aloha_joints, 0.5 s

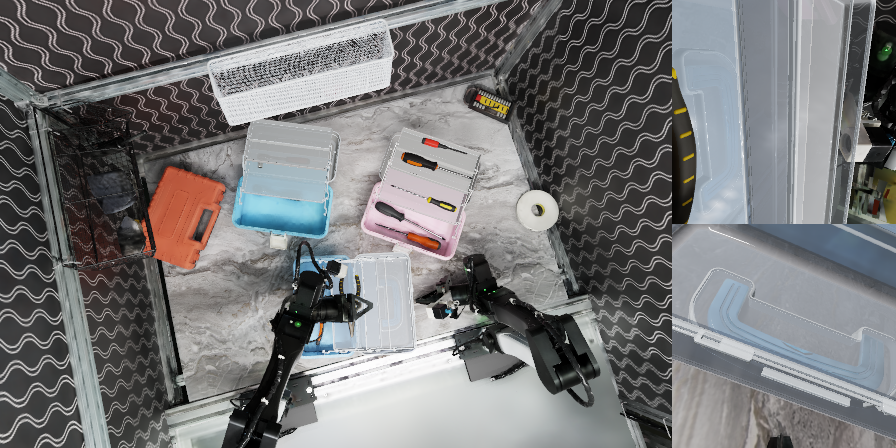R joints 6 79 7 5 -60 -82, 150 -144 25, 11 88 -46, 96 3 28, 0. L joints -34 81 40 -13 54 -42, 179 23 133, -15 -87 -47, -8 -46 88, 45. Camera 212 85 1246, 17 -4 -98, -26 -97 0
[-0.588, 1.409, 0.695, -0.229, 0.948, -0.731, 0.48, 0.099, 1.380, 0.127, 0.089, -1.044, -1.436, 0.00]

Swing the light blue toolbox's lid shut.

[-0.610, 1.443, 0.684, -0.147, 0.926, -0.785, 0.43, 0.099, 1.380, 0.126, 0.101, -1.050, -1.436, 0.00]
